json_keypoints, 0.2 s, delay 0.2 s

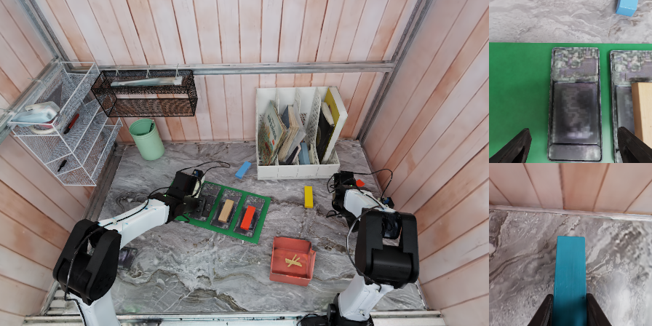R 287 -482 62, -2 -63 -77, -100 2 1, 30. L 429 88 62, 52 -21 -83, -38 -93 -1, 86. Camera -77 -55 889, 63 -4 -78, -9 -100 -2
{"right": {"points": [290.1, -405.6, 154.6, 312.1, -482.3, 61.6, 262.4, -481.0, 62.1]}, "left": {"points": [365.8, 113.2, 160.9, 408.8, 39.4, 61.5, 448.7, 137.1, 62.2]}}

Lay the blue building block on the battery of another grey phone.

{"right": {"points": [296.2, -282.7, 184.1, 335.9, -351.1, 92.1, 302.5, -362.2, 92.8]}, "left": {"points": [319.9, 155.4, 181.0, 394.1, 112.4, 80.7, 377.7, 220.7, 82.1]}}
